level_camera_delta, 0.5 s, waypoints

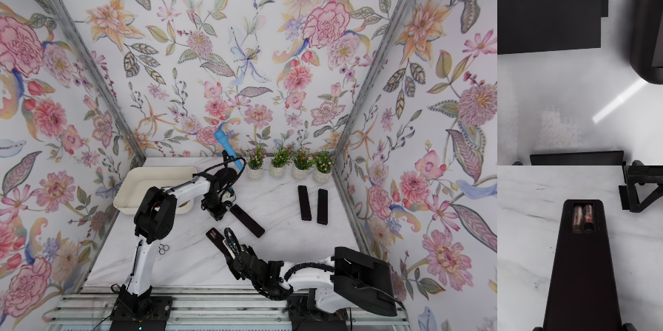R -66 789 277, -58 55 60, 71 -1 70, 47. L -158 854 481, 2 100 -4, 70 -4 -71, 66. Camera 870, 0 73 68, 100 0 0

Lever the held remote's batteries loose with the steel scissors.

R499499499499500500455 L487399487503490501501
